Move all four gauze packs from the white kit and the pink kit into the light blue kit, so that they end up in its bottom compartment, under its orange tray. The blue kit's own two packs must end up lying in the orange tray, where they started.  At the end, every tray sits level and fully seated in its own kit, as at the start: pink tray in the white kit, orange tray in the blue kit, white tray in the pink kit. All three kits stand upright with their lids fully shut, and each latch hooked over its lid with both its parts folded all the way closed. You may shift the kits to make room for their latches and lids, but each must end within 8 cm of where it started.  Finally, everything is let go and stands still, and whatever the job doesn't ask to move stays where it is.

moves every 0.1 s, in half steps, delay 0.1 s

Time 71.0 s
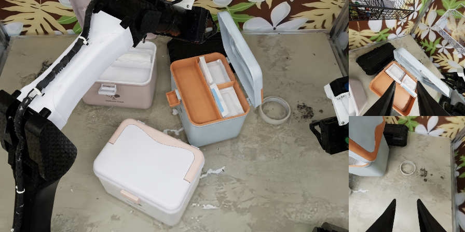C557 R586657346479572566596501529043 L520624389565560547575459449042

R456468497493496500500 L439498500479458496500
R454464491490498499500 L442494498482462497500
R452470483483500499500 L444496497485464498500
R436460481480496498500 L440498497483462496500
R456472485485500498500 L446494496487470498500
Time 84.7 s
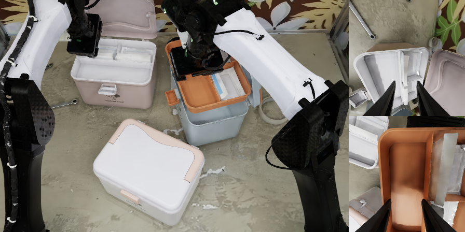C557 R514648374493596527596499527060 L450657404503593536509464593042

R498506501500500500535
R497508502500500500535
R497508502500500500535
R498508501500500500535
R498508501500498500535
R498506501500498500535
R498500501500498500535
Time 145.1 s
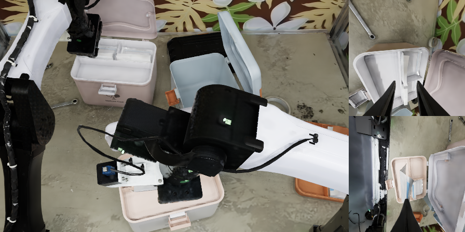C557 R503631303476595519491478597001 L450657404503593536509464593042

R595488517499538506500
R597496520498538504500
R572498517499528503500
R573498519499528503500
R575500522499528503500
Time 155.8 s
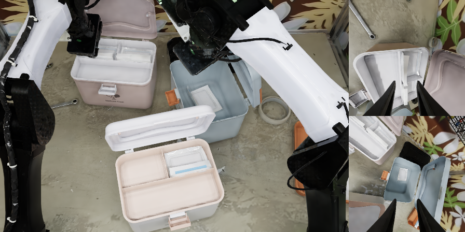C557 R520621366501584555577465553042 L450657404503593536509464593042

R535450405501452490500
R531466413498458489500
R519480436497468492500
R517488433497468495500
R521496424497468495500
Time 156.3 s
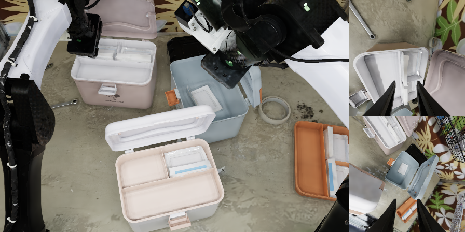C557 R527613352494584554561460568042 L450657404503593536509464593042

R526496409497464495500
R519488427500470500500
R514500428498470501500
R509518424494468499500
R505534412491464496500
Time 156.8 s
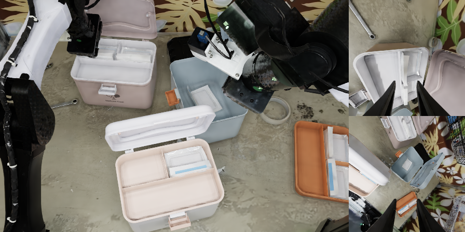C557 R533613337488585551546460579042 L450657404503593536509464593042

R499518437496472500500
R494524440494472501500
R488538439493470500500
R482554429489466497500
R471558433490466499500
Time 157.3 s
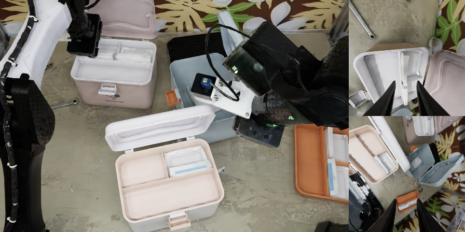C557 R534621324485589542528463589042 L450657404503593536509464593042

R463558443491466501500
R458562451492466503500
R446564463491466501500
R440566471491466501500
R432566478493466500500
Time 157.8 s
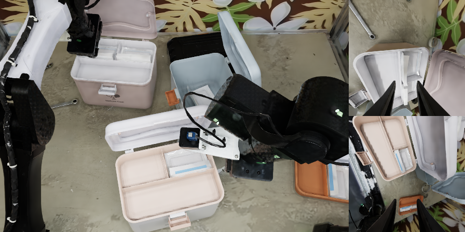C557 R529634315483593533507468594042 L450657404503593536509464593042

R446552484494474501500
R443554495496474500500
R445552503496476500500
R445558506496476498500
R450556507496476498500
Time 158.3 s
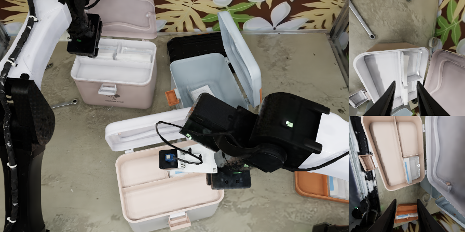C557 R520645315484595527492471595042 L450657404503593536509464593042

R462540503497482502500
R470530505498484504500
R473526505498486504500
R477528505497488502500
R480530505496490500500
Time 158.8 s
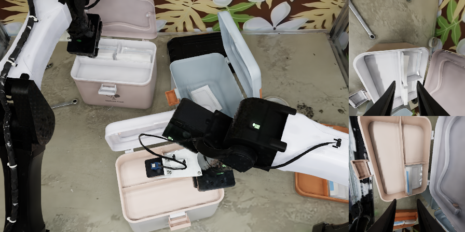C557 R515650317483595526483471594042 L450657404503593536509464593042

R483526503496490500500
R483524503496492500500
R485524502496492500500
R487524501496492500500
R488520500497494502500
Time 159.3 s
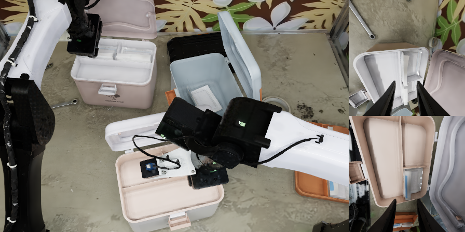C557 R513653318484596525480472594042 L450657404503593536509464593042

R491516496497494502500
R494514494497496502500
R496514493
R496514493
R496514493
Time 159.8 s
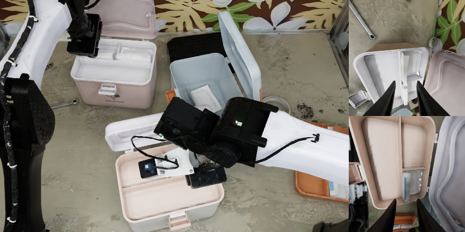C557 R513654319484595525478472594042 L450657404503593536509464593042

R496510493
R495504496
hold
hold
hold
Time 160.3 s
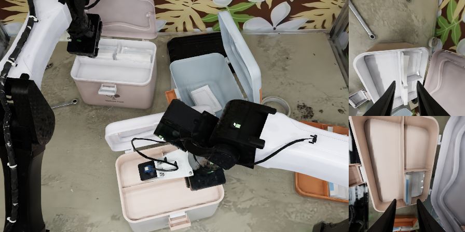C557 R512655318483596523478473594042 L450657404503593536509464593042

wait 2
R501512506499502494500
R502524511500504488500
R502522511500504488500
R503520512501504490500
R503514512501504494500
R504514514502504496500
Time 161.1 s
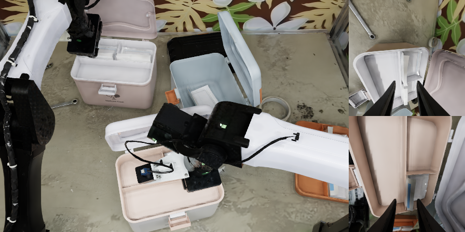C557 R512660318488597521477477594042 L450657404503593536509464593042

R504512514502504496500
R505512511
R502514511
R502516511
R502518511501502497500
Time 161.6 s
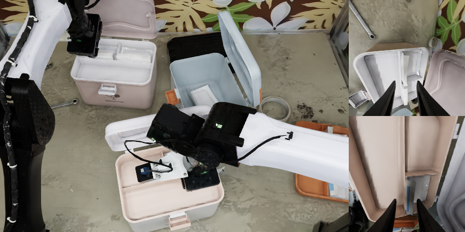C557 R512662319489597520477478595042 L450657404503593536509464593042

R502514511
R504508510
R503502508
R503500505
R503500505
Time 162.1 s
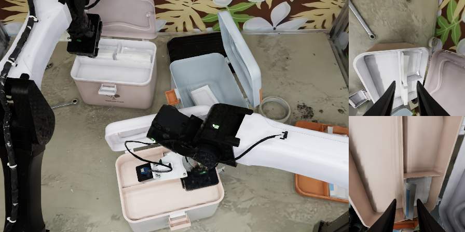C557 R512664321490597520478478595042 L450657404503593536509464593042

R503500505
R503500505
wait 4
R500498500502500499460
R500498500502500499460
R500498500500500500481
R501500497498500501488
R500500496498500501488
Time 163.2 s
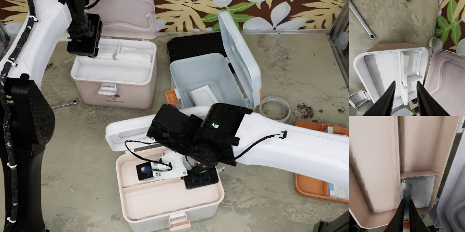C557 R512664321490597522478476595013 L450657404503593536509464593042

R500500496498500501488
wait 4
R503480493502500499490
R503460489503500501490
R506432482506500501490
R506410475506500506490
R510398466505500509490
R517394463504500510490
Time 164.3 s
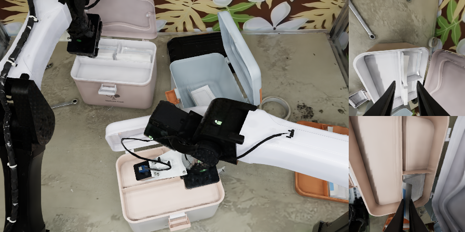C557 R511655318488597522477475594012 L450657404503593536509464593042

R521396461503502508490
R521402461500502507500
R522416463
R519428467499502506500
R519450477
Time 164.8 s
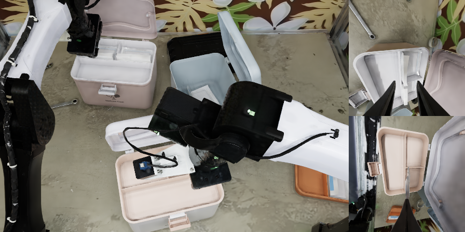C557 R512638312484596523477474594000 L450657404503593536509464593042

R515470486
R511482491
R506482494
R503482493501502506500
R501482494501502506500
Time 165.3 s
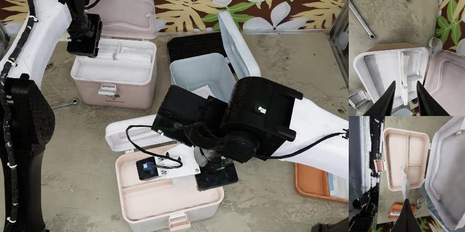C557 R514636311485596522477475594000 L450657404503593536509464593042

R501482497501502506500
R499486498
R500494500
hold
hold
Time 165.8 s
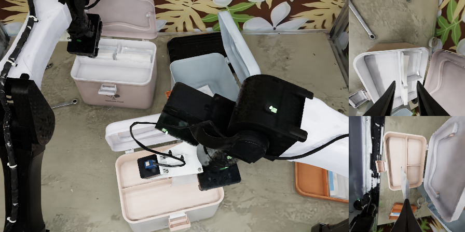C557 R514634311483596523478474594001 L450657404503593536509464593042

hold
R525494503499510503500
R550486509497520507500
R577486514496530509500
R593490518494538509500
R582500515494534506500
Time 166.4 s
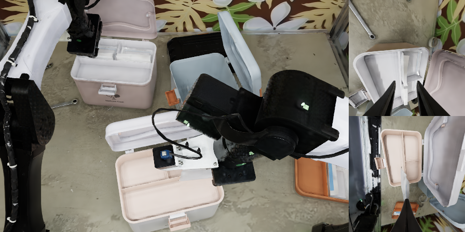C557 R524630312479594525492472596001 L450657404503593536509464593042

R577506518491534505500
R576512521490534504500
R568514519490532504500
R568512522491534505500
R568512526491536508500
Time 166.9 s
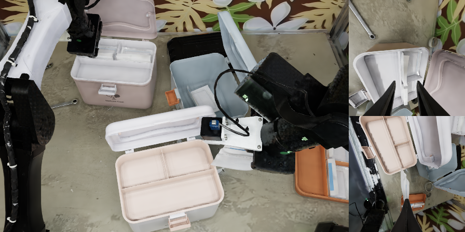C557 R539629316480594528516475595001 L450657404503593536509464593042

R551512522491528505500
R544510529493530507500
R535506535491532508500
R527502551490540511500
R512494561491544512500
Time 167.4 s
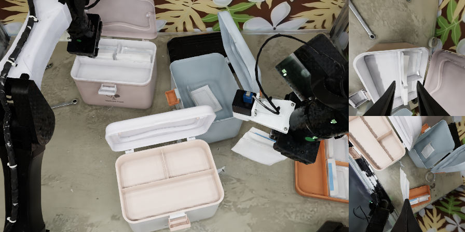C557 R551629323483594530543480588001 L450657404503593536509464593042

R480486571493542516500
R460482579494544518500
R461486566495536515500
R454488571498534515500
R448490572498534515500
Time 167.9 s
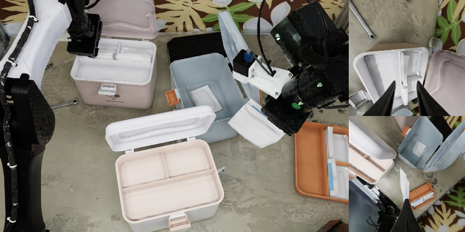C557 R546625334483594530564487576001 L450657404503593536509464593042

R439490580498536515500
R435496585498536515500
R433502586498536515500
R437504588497536514500
R453504569500528512500
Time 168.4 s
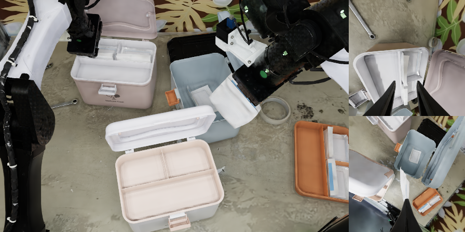C557 R535624348481593531579496561001 L450657404503593536509464593042

R456512570499528510500
R457518571497530511500
R448518586498532513500
R459522570498526508500
R464530571498526508500
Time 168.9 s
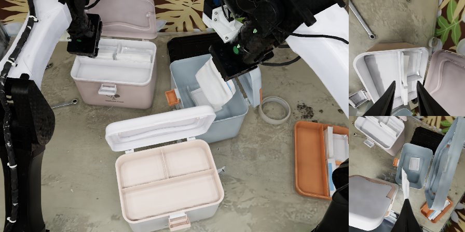C557 R526625360481593532588503547001 L450657404503593536509464593042

R467532577499530510500
R461534592500534512500
R470532577500526507500
R482546570501522497500
R495556564503520486500
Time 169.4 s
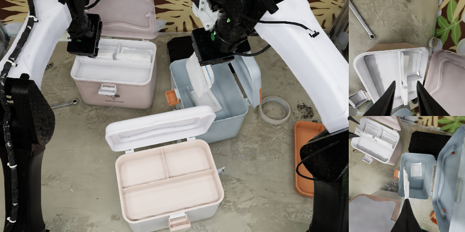C557 R520630370481593532594508534001 L450657404503593536509464593042

R505564561507516470500
R511576556510512456500
R516582549512508448500
R519584542512506443500
R526592543509506445500
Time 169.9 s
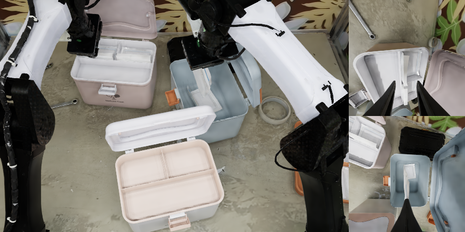C557 R521641376502593536595487528001 L450657404503593536509464593042

R531604547506506449500
R529590543504506460500
R526588543501504471500
R525588544500504481500
R525578536499502484500
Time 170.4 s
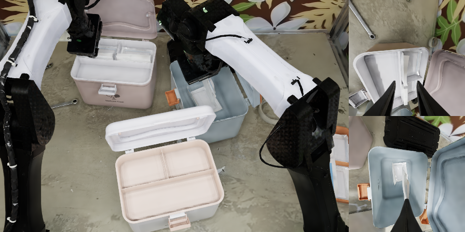C557 R524655380521591535591469527001 L450657404503593536509464593042

R518578533497502492500
R511574533497502499500
R502576529495500508500
R493576523492498517500
R491560520494498513500
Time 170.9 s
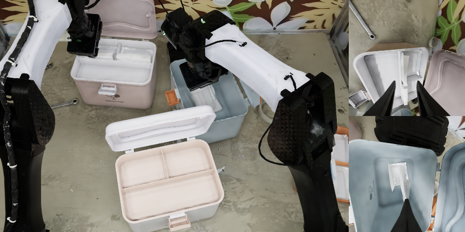C557 R525666382520593531592472525001 L450657404503593536509464593042

R489552516496496517500
R487548517497496518500
R485554518495498519500
R489554521495498515500
R495554519495500510500
